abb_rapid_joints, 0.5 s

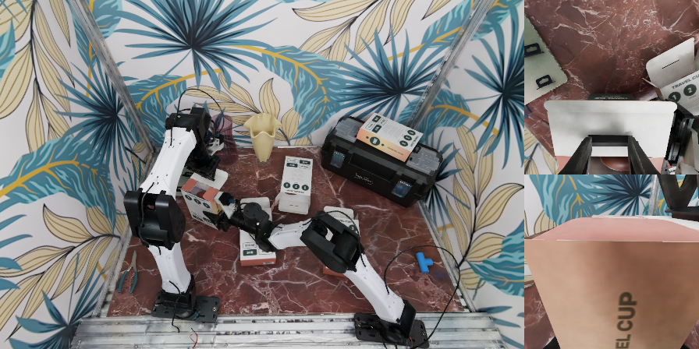R joints 59 142 86 56 -9 -2, 302 279 110, 36 93 -3, 93 -36 -2, 56. L joints -2 105 109 -86 3 18, 363 290 212, 12 -3 -99, -33 -94 -1, 32. Camera -135 55 883, 61 6 -79, 10 -100 0
T_ROB_R: MoveAbsJ [59.3,141.9,85.8,56.4,-9.2,-1.9], vmax, fine, tool0;
T_ROB_R: g_MoveTo 55.8;
T_ROB_L: MoveAbsJ [-1.8,104.8,109.4,-86.2,2.8,17.9], vmax, fine, tool0;
T_ROB_L: g_MoveTo 32.2;

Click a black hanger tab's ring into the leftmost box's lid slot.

T_ROB_R: MoveAbsJ [59.3,141.9,85.8,56.4,-9.4,-3.6], vmax, fine, tool0;
T_ROB_R: g_MoveTo 54.1;
T_ROB_L: MoveAbsJ [-1.7,109.0,118.2,-94.2,2.5,18.1], vmax, fine, tool0;
T_ROB_L: g_MoveTo 61.5;
